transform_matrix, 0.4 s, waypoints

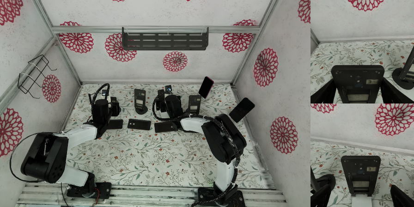R 469 -43 152, 90 26 -35, 27 -96 -1, 92. L 415 269 162, 92 11 -37, 8 -99 -10, 70. Camera -148 -35 867, 63 5 -78, 6 -100 -2
right matrix: 0.344 0.271 0.899 0.469 0.087 -0.962 0.257 -0.043 0.935 -0.010 -0.354 0.152; gripper: 0.092
left matrix: 0.376 0.077 0.923 0.415 -0.060 -0.992 0.107 0.269 0.924 -0.096 -0.369 0.162; gripper: 0.070

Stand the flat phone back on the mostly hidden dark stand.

right matrix: 0.302 0.264 0.916 0.467 0.080 -0.965 0.252 -0.044 0.950 -0.003 -0.312 0.158; gripper: 0.093
left matrix: 0.318 0.116 0.941 0.438 -0.018 -0.992 0.128 0.280 0.948 -0.058 -0.313 0.171; gripper: 0.029
